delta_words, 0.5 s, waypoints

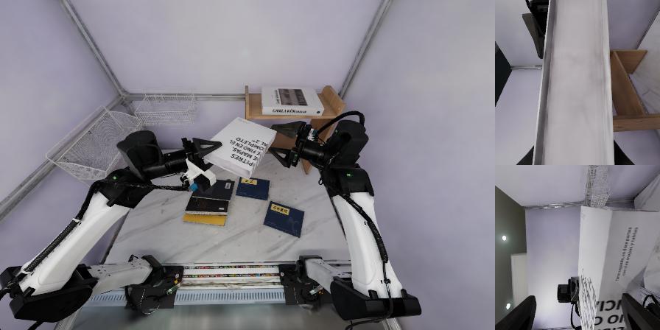R 85 312 358, -88 3 48, -1 100 -8, 80. L -87 332 326, 89 9 44, -7 100 -5, 39. Camera 795, 1 77 63, 100 -1 0

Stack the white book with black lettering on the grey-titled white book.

R left 4 up 4 near 1 tipaway 2 ccw 2 tipright 1 open 1 L left 7 up 22 away 3 tipaway 2 ccw 3 tipright 3 close 39
